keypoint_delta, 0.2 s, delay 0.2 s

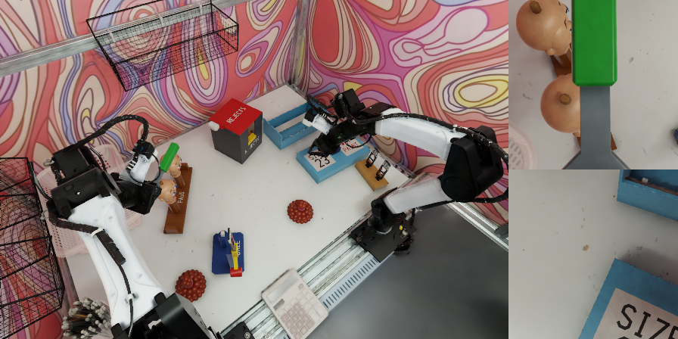R 201 677 578, -48 84 26, 57 7 82, 58. L -261 544 332, 14 79 60, 95 8 -32, 37. Camera 805, -1 81 58, 100 1 0

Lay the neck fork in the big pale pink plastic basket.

R559513521546529531597517491 L450484474387504510458512461
